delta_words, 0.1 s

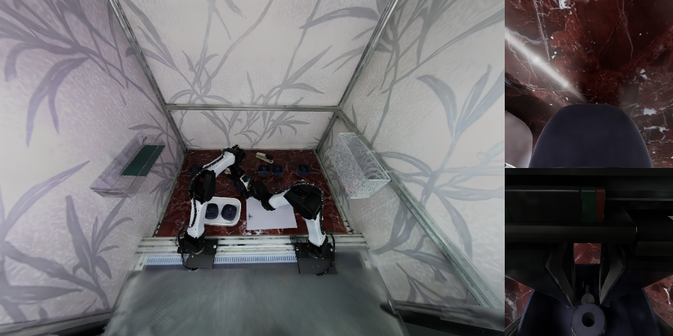R -55 781 487, -72 31 62, 65 -1 76, 84. L -77 775 506, 10 99 -10, 66 1 75, 23. Camera 867, 2 78 63, 100 -2 0

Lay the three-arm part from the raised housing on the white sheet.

R tipaway 0 close 7 L right 0 close 3
